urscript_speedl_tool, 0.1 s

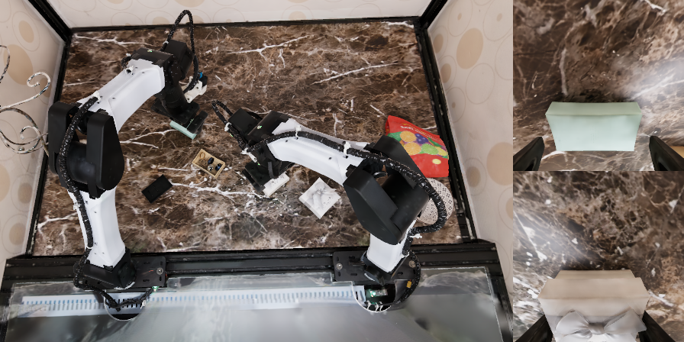R 22 772 231, 2 100 -4, 77 1 63, 75. L -213 775 389, -1 100 -3, 85 -1 -53, 95. Camera 811, -1 95 30, 100 1 0

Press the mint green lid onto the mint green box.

speedl(in_tool([0.000, 0.000, 0.000, 0.00, 0.00, 0.00]), a=5) # right
rq_move(62) # right
speedl(in_tool([-0.003, 0.000, 0.007, 0.01, 0.03, 0.00]), a=5) # left
rq_move(0) # left
